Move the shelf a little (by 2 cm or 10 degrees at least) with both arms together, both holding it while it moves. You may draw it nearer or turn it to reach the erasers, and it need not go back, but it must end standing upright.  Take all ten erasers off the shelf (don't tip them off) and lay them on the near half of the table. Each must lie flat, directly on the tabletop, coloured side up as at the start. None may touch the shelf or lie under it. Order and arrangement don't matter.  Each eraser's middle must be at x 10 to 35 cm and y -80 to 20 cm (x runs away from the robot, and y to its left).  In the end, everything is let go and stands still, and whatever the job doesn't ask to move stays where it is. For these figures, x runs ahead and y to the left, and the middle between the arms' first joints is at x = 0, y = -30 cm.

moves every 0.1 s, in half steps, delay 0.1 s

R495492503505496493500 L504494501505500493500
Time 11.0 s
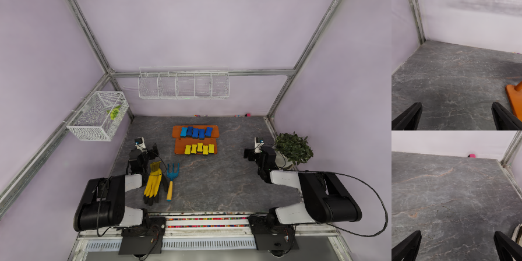C551 R589681361507545589600493496092 L427670358485530594599496517092

R489486504507490486500 L509488504509500486500
R465468508518474461493 L528476504518504461492
R439452509528458439493 L544466507528506439492
R409444507538446418487 L564462504529512416487
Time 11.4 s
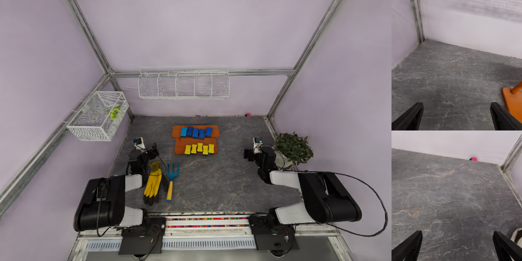C551 R587680361505542590599483502088 L428669358487528595598487517087

R399440507543442407491 L579462503528518404491
R395440504550442401487 L584458502524522394488
R394438502556446400492 L586458502521524389492
R394436500562450401488 L588456499514528386487
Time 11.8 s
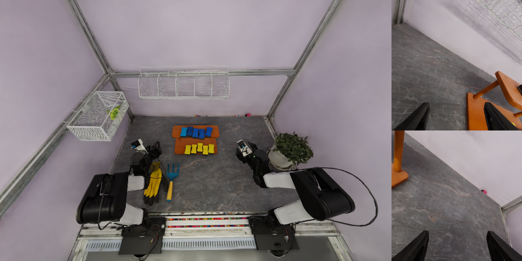C551 R570674362489528595577442526072 L438666358504520598582444508071

R391436499565452402491 L587456497510530385491
R395436496570456405487 L585458496502532387488
R393436499572458409491 L583460494499534390492
R402444503566466424491 L571470495495532409491
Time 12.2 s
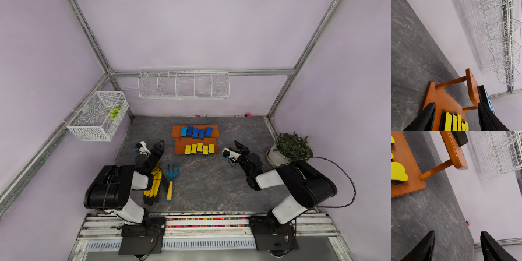C551 R554670361472514595533409523056 L449664358525511596542409500055

R413452505557472441495 L557476498492526426495
R443462502539482463500 L537476500496518454500
R466472503524488480500 L523476503502512473500
R484476503517494492500 L513478505505508487500
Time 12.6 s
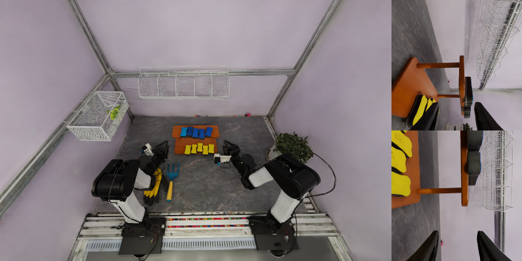C551 R542666362461504592503400506050 L455664357538507592509400504049

R487480505512496497500 L510482506507504492500
R488482503508496500500 L510482506507504494500
R488482503508496500500 L508482507507502496500
R488482503507496503500 L507484505508502498500
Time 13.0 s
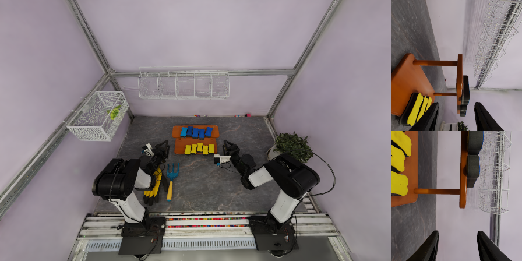C551 R541666362460503592499400503050 L456663357539506592505400505049

R489482504507496503500 L505484505508502498500
R490486502507496503500 L503486505506502499500
R494490501 L503490503
L502494502
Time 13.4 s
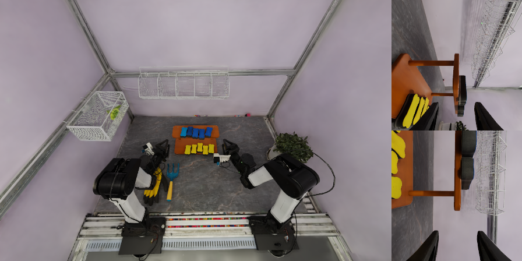C551 R540664362459500591500400500050 L456662358540503592504400502049

hold
hold
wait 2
R495504505 L503502505
R492504512502498502500 L505504513502498500500
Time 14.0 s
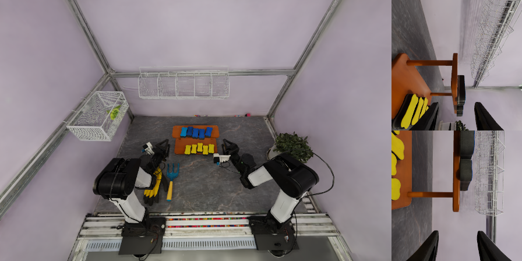C551 R540663362458499591501400499050 L457661358540503592504400501049

R475504534 L519508539
R462504551 L528514564
R457498567 L534510581
R462502572 L530508583496496501500
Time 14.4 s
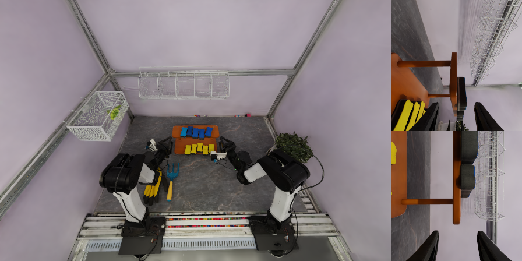C551 R535663368456496590502400496050 L462661364543500590503400498049

R479512554493502497500 L517516562492494502500
R489520535491502496500 L507524540490494502500
R499526515490502494500 L498532519486494503500
R502526510491502496500 L496530511488494503500
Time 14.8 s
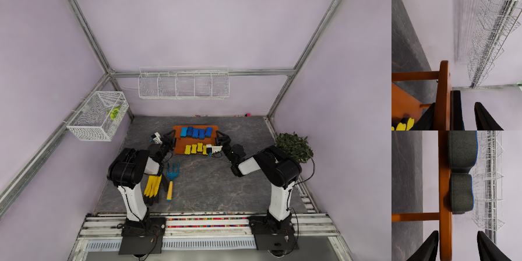C551 R530661376456493590503400494050 L466659374543497590503400496049

R506522507493502495460 L495526507490496502460
R505518505493502497460 L495522505492496502460
R505514505493502497470 L493520506492496502471
R505502505498502500489 L493500506500496500488
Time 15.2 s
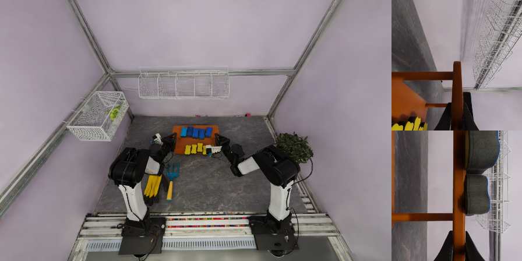C551 R530664377456497590501400497012 L466663374543502590504400501012

R505502503498502500489 L493500506500496498489
R503502503498502500489 L493500506500496498489
R502502502 L495500503
L495500503
L495500503
L495500503
L495500503
L495500503
L495498503
L497498503
L497500503
L497500503
L495500503
L497498503
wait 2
R500498500 L498496500
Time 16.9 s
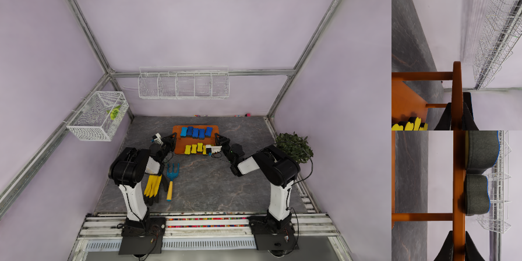C551 R530664377456497590501400497012 L466663374542502591504400500012

R500496500 L498494500
R502488502498498500490 L500488502
R504482501 L501480504
R514482507500496500490 L514480509500496500490
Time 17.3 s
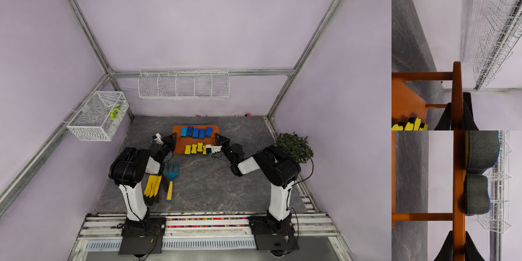C551 R530664377456498590501400498012 L466662375542502591504400500012

R523484513502494500490 L523482513
R537486521504494499490 L535482519
R542484524504494499490 L540482524
R544484525504494499490 L546484525502496500490
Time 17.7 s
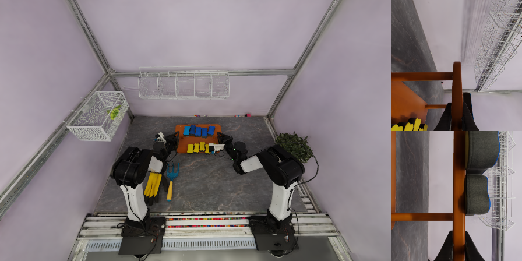C551 R535663380456500590501400500012 L471662377541504591504400502012

R546486525506494499490 L549484526
R546486525506494499490 L549486526
R547486527506494499490 L549486526
R545486527508494498490 L548486524
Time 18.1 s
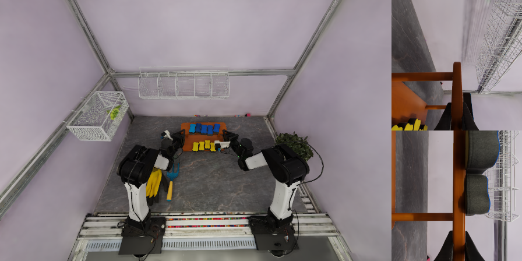C551 R544663384455500590501400501012 L480662381540505592504400503012

R543486528508494498490 L548486522
R534486523510494498490 L537484519508500498490
R525486521510496500490 L530484514508500498490
R511492514510496500490 L516490507508502498490
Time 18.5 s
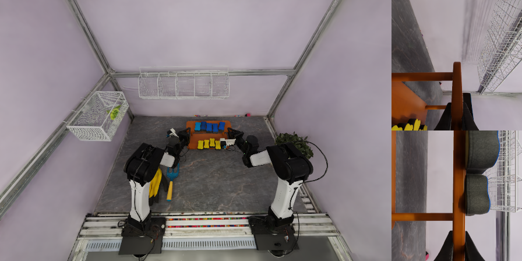C551 R552663388455501589501400501012 L488662385539505592504400504012

R504498507510498500490 L507496503508502498490
R499502504508498500490 L504500499506502499490
R499506504506498499490 L502504500
R499506504 L502504498
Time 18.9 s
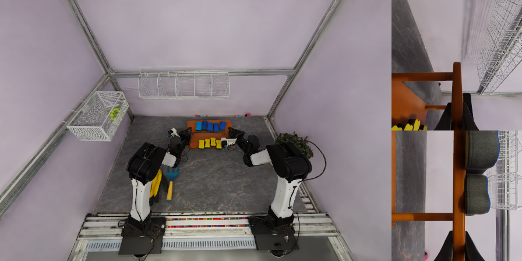C551 R553664389455500589501400500012 L490662385539504592504400502012

R499504504 L502504498
R500506502 L502502498
R500506502 L502502498
R500506502 L502504498
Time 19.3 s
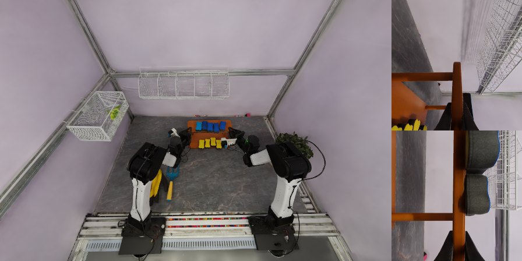C551 R553663389455499589501400499012 L490662385539503592504400501012

R500506502 L502504498
R500504502 L502502498
R500504502
hold
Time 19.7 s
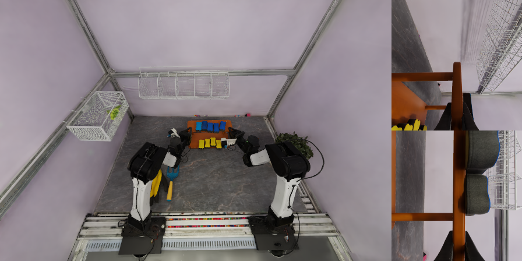C551 R553664389454498589501400498012 L489663385539502592504400500012

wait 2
L503502497
L503502497
L503500497
L503502497
L503502497
L503502497
hold
R500502500500500500529 L502502498498504500529
R500502500500500500529 L502502498498502500529
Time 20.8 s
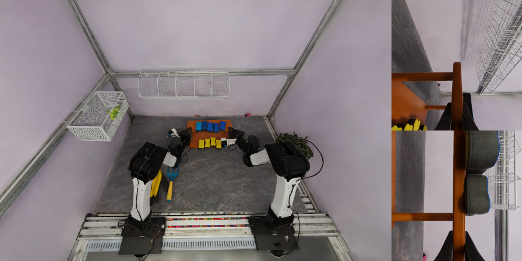C551 R553664390454498589501400498015 L489663386538502592503400501015

R500500500500500500522 L502502498501502504521
R494492499 L505502497502502510500
R493488497 L507504496503502512500
R494490499 L507504496503502512500
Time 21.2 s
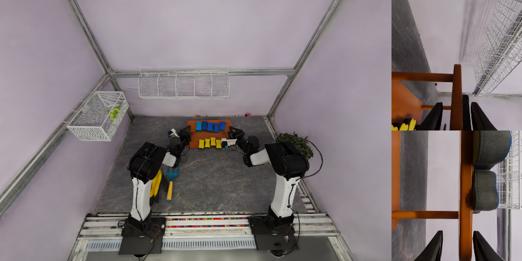C551 R554666390454499589500400499039 L488662386538501592498400502039

R502482489506500501500 L501496487506502509500
R506476480511500502500 L495490478508502507500
R522484450503500503500 L481496449504500509500
R535490425497500507500 L470496427503498512500
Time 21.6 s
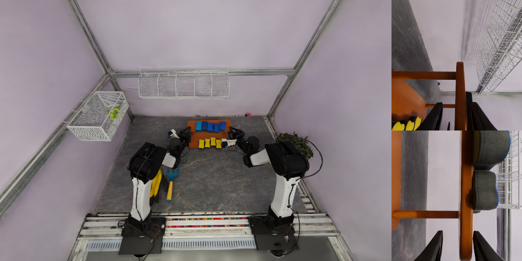C551 R554666388454500589500400500039 L488665384539503592503400502039

R538484428480508523500 L475484434505492534500
R535482445466516540500 L484482452506486554500
R521480465446524561506 L503478477503486579506
R517486474431532576506 L519482484499486598506
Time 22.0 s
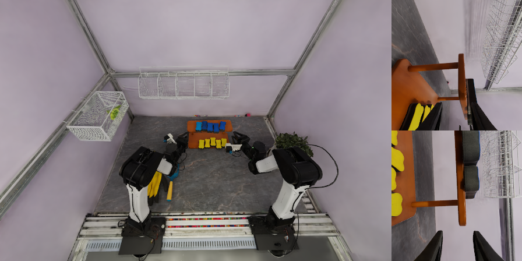C551 R559665378457504590510401509041 L485664374536508593519402501040

R509498476420540585507 L524490489491490610507
R509512474413546590500 L521496493488492617500
R511520475414554592506 L517504492483496620505
R515516476416560592500 L514510487477500622500
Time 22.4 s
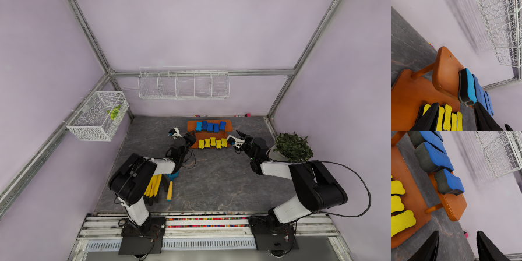C551 R559660374466519592549420535049 L493658372528522593562421500049

R517512474420566593506 L513510483473508620506
R516510472422572593500 L510506479470514619500
R514506470429572587505 L507502478471518611505
R514504468436572581500 L507500476471520602500
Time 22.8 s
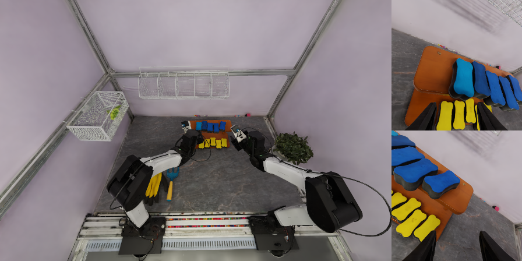C551 R558659372479541589585464537056 L501655372518541589593463499055

R512504471452558560500 L501508477474516579500
R511500475466544540500 L494522481476510560500
R510500481480528523500 L484538483480504541500
R510494488490518512500 L483534487486500528500
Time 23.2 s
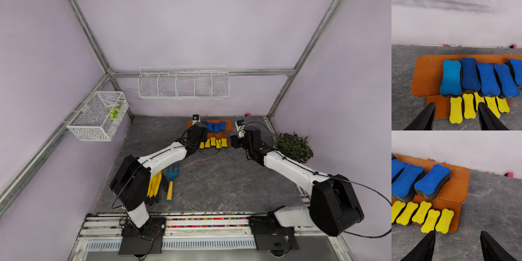C551 R558660369487556582598496519058 L505652371511552585599493491057

R509488492497512507500 L486522491492498518500
R505482497501508504500 L491510496495496513500
R502478502505506503500 L491504498498496511500
R502474502505506503500 L494502499498496509500
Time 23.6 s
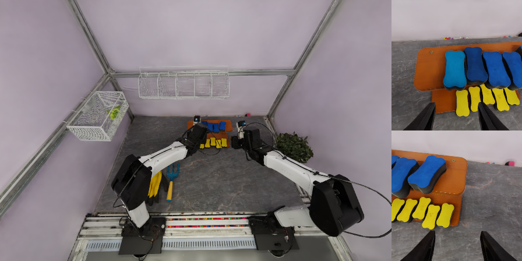C551 R559662367489560579599499515058 L504655370508557582599500490057

R500476502507504503500 L496500499499496506500
R500480502505502503500
R500492502
hold
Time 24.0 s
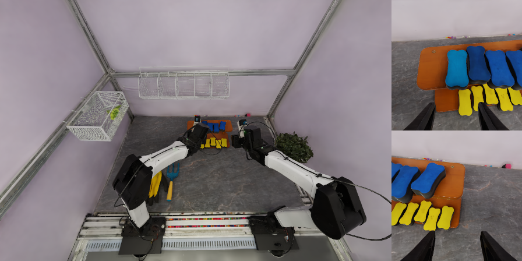C551 R559658367489558581599500513058 L504655370505557582600503491057

hold
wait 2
L503500505
L506500511500502498500
L508506529
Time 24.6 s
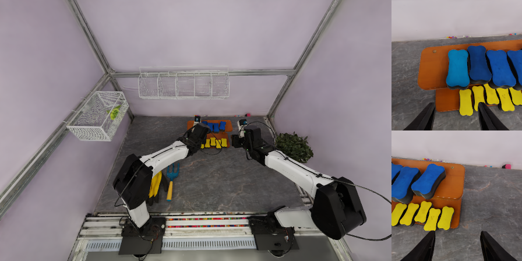C551 R559658367489558581599501513058 L504655370505557582600504492057

L510512545500504500500
L510518555
L503520561
L500510549
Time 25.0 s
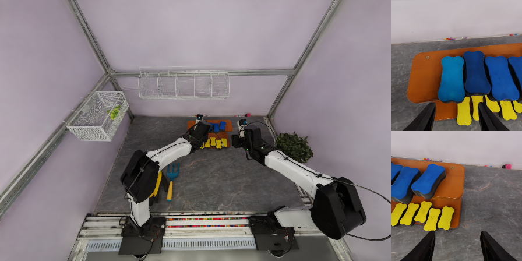C551 R559658367489558581599501513058 L506658376504558581599505491057

L501500534
L504492518503504495500
L504490511503504495500
L502494510503502495500
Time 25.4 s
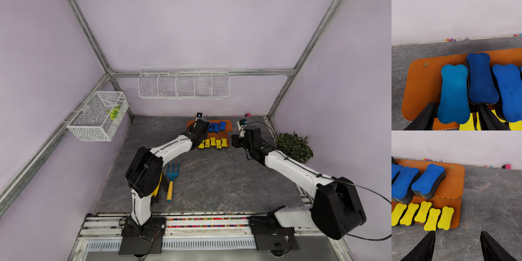C551 R559658367489558581599501513058 L506659380504558581599506491057

L502494510503502495500
L502494510503502495460
L502494510503502495460
L502496508501502496476
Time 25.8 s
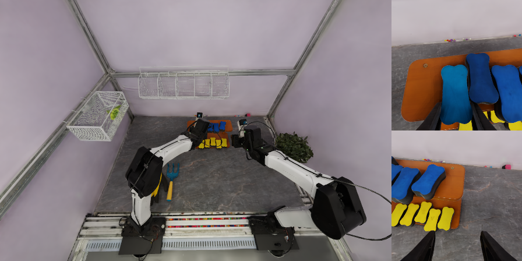C551 R559658367489558581599501513058 L506659380505558581599506490035

L501498506501502496485
L501498504502502498485
L502498502500500498485
hold
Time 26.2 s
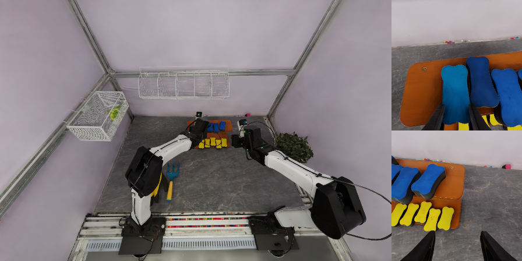C551 R559658367489558581599501513058 L506658382506557582599504490031

L500500498
L497484495
L496466493497500503490
L498444482498502500490
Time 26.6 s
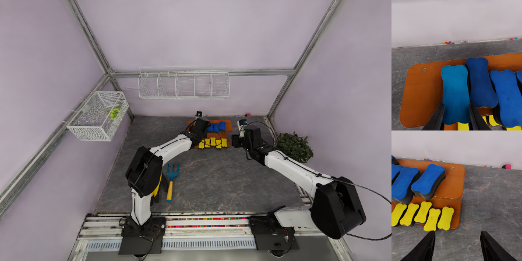C551 R559658367489558581599501513058 L506657382507557582599504490031

R500500500500504500500 L500428469502506500490
R492500502500510502500 L498440416503524497490
R484500503500514502500 L497444374509542496490
R454498506500520502500 L496474339511560496490
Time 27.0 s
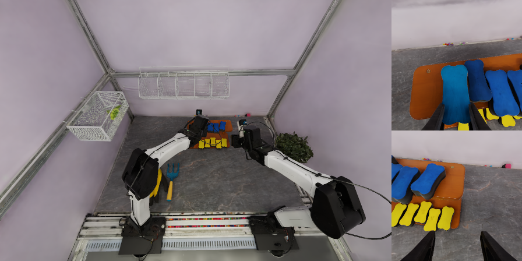C551 R558659367490558581599501512058 L505653377510558581599504485031

R434496508501524504500 L508498337517572492490
R419496505501528504500 L509538353517572492490
R421502503498532502500 L508566365517568494490
R429506501496532501500 L511574410519550492490
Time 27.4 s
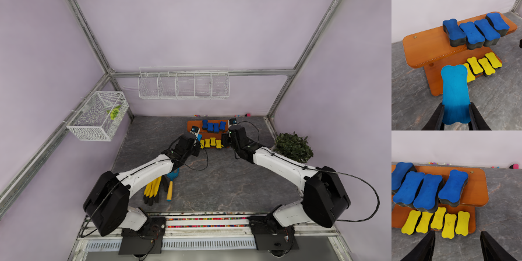C551 R543658369493557582600503507058 L500659350535557575590503456031

R433508500496530499500 L515572446520534489490
R456514497495526497500 L516566478516520490490
R474520495495520495500 L514576489509512494490
R501520494495516495500 L506564490502506500490
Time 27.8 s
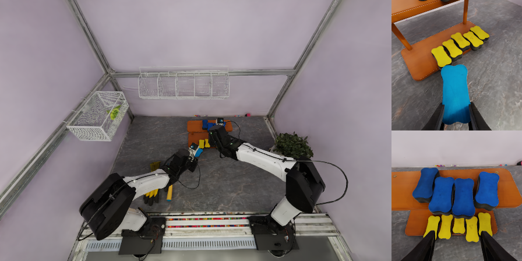C551 R528659370498557582600505499058 L500676340546556569581504442031

R511514494497512495500 L499548488498504502490
R515506495499510494500 L500514492
R513504495499508494500 L501502494
R511504494499506494500 L500502490
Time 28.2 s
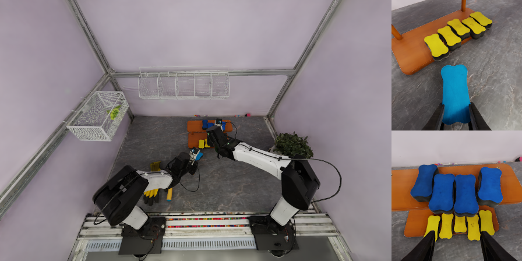C551 R528660370501558581600504495058 L500684339546557567580505441031

R509504494499506494500 L497506488
R507504494499504494500 L497508488
R505502497 L497508488
R504502499 L498506490
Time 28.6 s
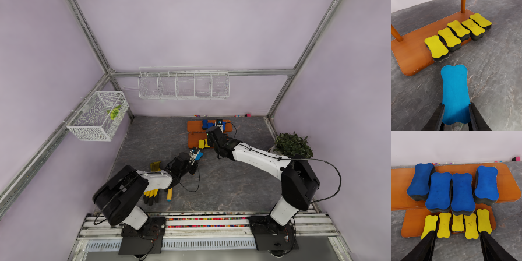C551 R529660369504558581600502493058 L500684339547557568580505441031

L501502494
hold
L500496500
hold
